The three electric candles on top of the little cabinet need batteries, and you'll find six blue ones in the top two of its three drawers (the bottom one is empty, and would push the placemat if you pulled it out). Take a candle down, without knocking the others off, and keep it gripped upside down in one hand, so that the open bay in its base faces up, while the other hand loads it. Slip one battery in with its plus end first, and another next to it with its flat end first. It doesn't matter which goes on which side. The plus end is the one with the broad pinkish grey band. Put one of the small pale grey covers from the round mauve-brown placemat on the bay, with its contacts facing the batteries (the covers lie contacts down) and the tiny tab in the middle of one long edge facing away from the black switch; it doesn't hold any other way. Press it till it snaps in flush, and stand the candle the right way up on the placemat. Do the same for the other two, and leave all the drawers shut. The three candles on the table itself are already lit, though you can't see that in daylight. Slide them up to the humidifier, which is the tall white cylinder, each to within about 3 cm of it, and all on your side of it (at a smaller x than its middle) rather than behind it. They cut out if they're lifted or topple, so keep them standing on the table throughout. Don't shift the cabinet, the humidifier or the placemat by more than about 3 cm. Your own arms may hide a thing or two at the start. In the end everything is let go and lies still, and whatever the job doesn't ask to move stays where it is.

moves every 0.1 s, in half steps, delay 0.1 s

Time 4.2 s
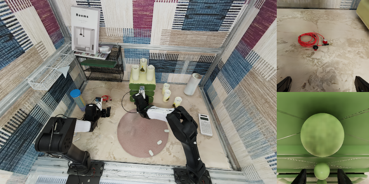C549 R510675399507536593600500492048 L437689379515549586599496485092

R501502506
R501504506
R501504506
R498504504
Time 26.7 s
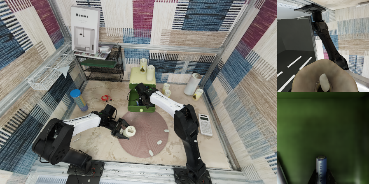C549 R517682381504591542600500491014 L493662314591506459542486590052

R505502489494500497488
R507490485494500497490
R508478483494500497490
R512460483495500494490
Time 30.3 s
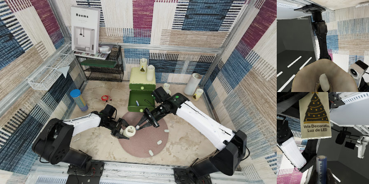C549 R499634310418540460552526419014 L493662314591506459542486590052

R501470474503494514490
R502472478503494512490
R501482488503496508490
R500494496
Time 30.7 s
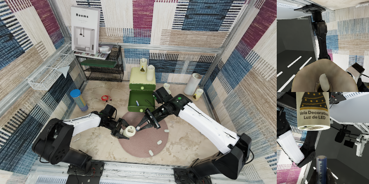C549 R500630307417536459553529420014 L493662314591506459542486590052

hold
hold
hold
hold
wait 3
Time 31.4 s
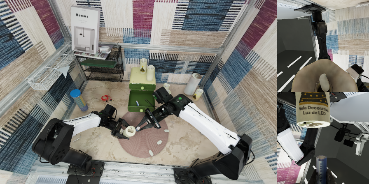C549 R500629307416535458553530420014 L493662314591506459542486590052

hold
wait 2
R489510509507500505490
R478516516513502511490
R473530515511500509490
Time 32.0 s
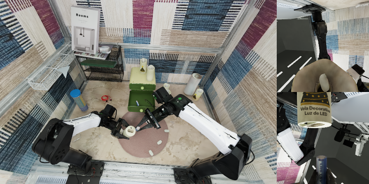C549 R499630307416535458553532421014 L493662314591506459542486590052

R473534515507502507490
R480528516504502504490
R484528518
R488524517
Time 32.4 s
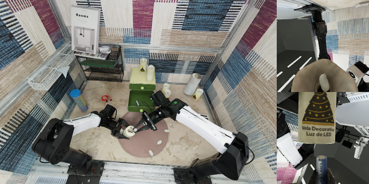C549 R496636308415534458552536423014 L493662314591506459542486590052

R489528515
R489530513
R489528513
R491526511
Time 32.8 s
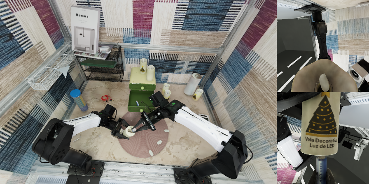C549 R495638309415533459552538423014 L493662314591506459542486590052

R493526511496502496490
R495520509496502496490
R497518508496502496490
R497514508498504496490
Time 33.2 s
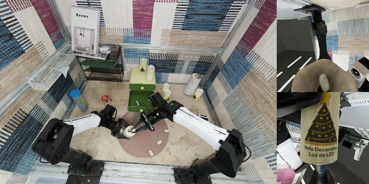C549 R494640310415533458552537423014 L493662314591507459542486590052

R497512508
R499510508
R499508508
R499508508
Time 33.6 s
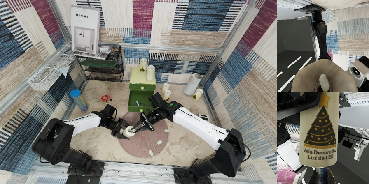C549 R494641310415533458552536423014 L493662314591507459542486590052

R499508508
R499508508
R499508506
R499506506
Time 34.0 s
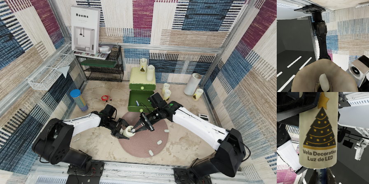C549 R494641310415533458552535422014 L493662314591507459542486590052

R501504506
R501502506
R500502504
R500502504
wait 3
R498504502
R496508504
R496510504
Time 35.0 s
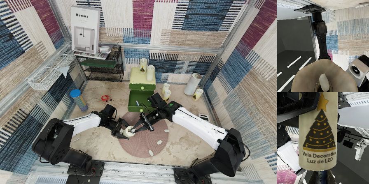C549 R494642310415533458552535422014 L493662314591507459542486590052

R496510504
R500504502
hold
R502498500500498502518
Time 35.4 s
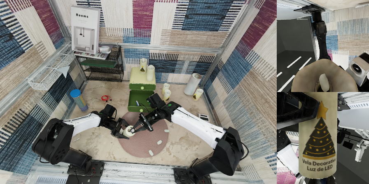C549 R493644311416535459552535422014 L493662314591507459541486590052

R502498500500498502518
R505500493498498500515
R509502485492496497500
R519494488495498494500
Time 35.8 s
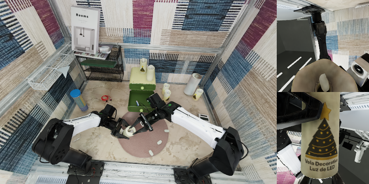C549 R493644311415535459552537423030 L493662314591507459541485590052

R529488491497498492500
R537482506509504487500
R540478520522506482500
R544476536542508476506
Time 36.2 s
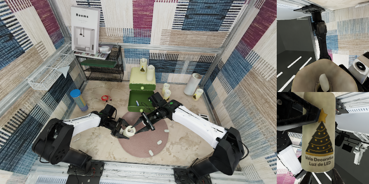C549 R496644313416540462552537423030 L493662314591506459541485590052

R547478548555508468506
R550480561564506461500
R552482573570504457500
R551486583573500450500
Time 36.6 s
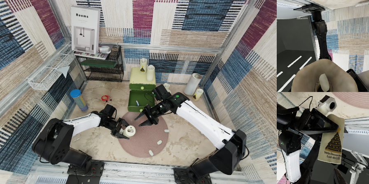C549 R501640323421559482554552434035 L493662314591506459541485590052

R551496591571498445500
R548502596570494439500
R546504600568492437500
R543506604568490433500
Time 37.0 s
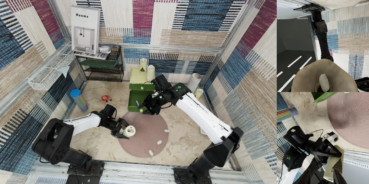C549 R506638341438578510568559457035 L493662314591506459541485590052

R537506605567488431500
R527510608565486429500
R521512612563486427500
R512522615557488428500
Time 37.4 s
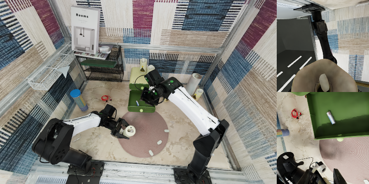C549 R510640359464586535587545479036 L493662314591506459541485590052

R504526618555490428500
R494536601546490437500
R487538588537492446500
R484538560524494461500
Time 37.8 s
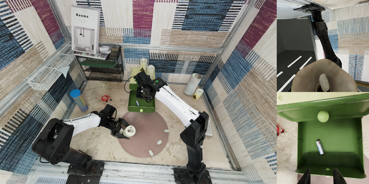C549 R510650376491584553599515493036 L493662314591506459541485590052

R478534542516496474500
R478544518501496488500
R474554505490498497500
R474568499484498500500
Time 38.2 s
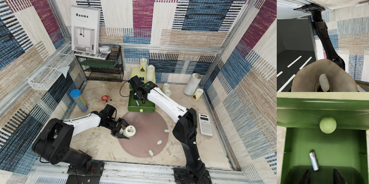C549 R508660382502583556600500496036 L493662314591506459541486590052

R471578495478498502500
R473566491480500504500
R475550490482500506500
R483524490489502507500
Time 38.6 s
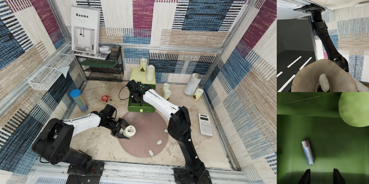C549 R505673383504587549600497497036 L493662314591506459541486590052

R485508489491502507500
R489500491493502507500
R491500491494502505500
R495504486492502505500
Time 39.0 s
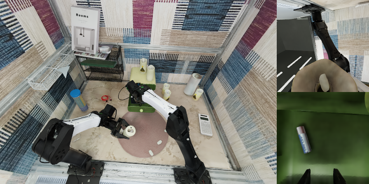C549 R504675383503588547600498497036 L493662314591506459541486590052

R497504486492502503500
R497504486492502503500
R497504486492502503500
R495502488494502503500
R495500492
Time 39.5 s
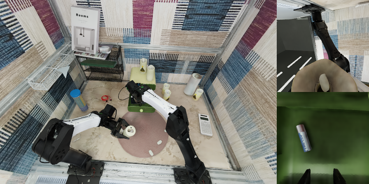C549 R504675382503589546600498497036 L493662314591506459541486590052

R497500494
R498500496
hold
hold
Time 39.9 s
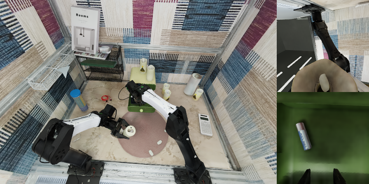C549 R504675382502590544600499496036 L493662314591506459541486590052

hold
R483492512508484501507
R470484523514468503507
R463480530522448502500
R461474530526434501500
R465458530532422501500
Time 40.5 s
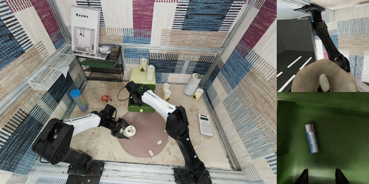C549 R501678383497589546599498510042 L493662314591506459541486590052

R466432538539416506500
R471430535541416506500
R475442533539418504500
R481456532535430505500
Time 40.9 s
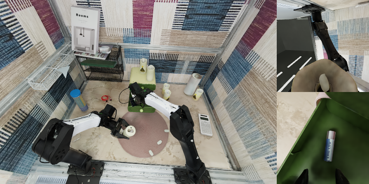C549 R497679385481585549591496542042 L492662314591506459541486590052

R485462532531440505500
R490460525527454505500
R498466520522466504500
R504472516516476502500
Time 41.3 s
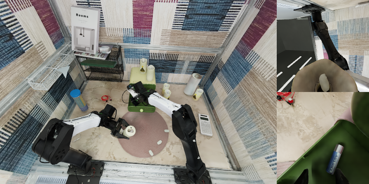C549 R494678388465580549573491567042 L492662314591506459541486590052

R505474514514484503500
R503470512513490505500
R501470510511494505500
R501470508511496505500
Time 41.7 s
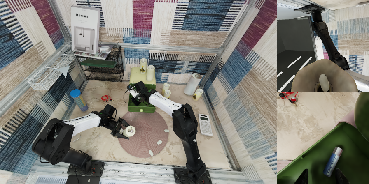C549 R495678389462579549569489572042 L492662314591506459541486590052

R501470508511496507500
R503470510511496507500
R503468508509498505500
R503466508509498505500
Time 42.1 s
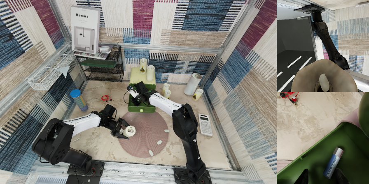C549 R495679389461578549568488573042 L492662314591506459541486590052

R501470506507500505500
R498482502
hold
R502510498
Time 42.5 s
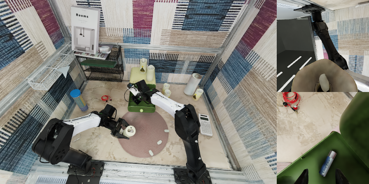C549 R495673390459575552568487572042 L492662314591506459541486590052

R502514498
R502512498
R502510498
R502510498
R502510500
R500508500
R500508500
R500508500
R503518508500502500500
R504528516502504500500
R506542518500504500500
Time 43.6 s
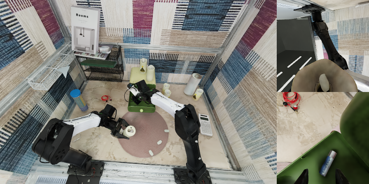C549 R495674390459575552568487572042 L492662314591506459541486590052

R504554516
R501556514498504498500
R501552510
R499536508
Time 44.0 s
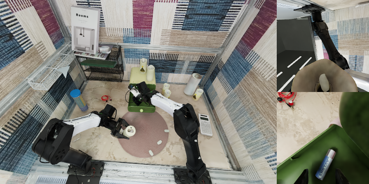C549 R496678392460575552569487572042 L492662314591506459541486590052

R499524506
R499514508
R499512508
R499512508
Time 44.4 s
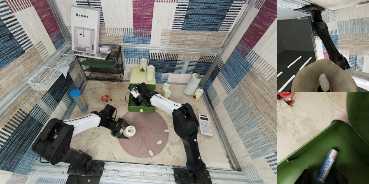C549 R496680392460575552569487572042 L492662314591506459541486590052

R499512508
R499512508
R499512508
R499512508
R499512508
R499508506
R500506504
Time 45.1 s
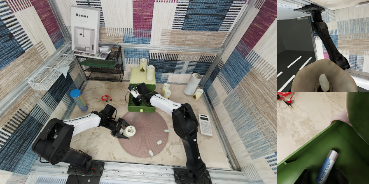C549 R496681392460575552569488571042 L492662314591506459541486590052

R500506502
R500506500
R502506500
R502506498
